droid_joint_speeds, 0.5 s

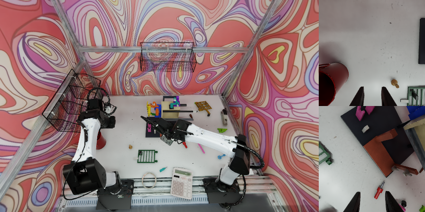R joints 61 99 88 -59 22 2, 245 -1 176, 46 7 -89, 74 -59 33, 33. L joints 12 79 74 -62 7 11, 309 347 201, 41 -5 -91, 0 -100 5, 22. Camera -123 65 890, 64 -2 -77, -2 -100 1

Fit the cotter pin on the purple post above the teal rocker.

[0.13, 0.04, -0.18, 0.04, -0.24, -0.42, 0.63, 0.00, 0.00, 0.00, 0.00, 0.00, 0.00, 0.75]
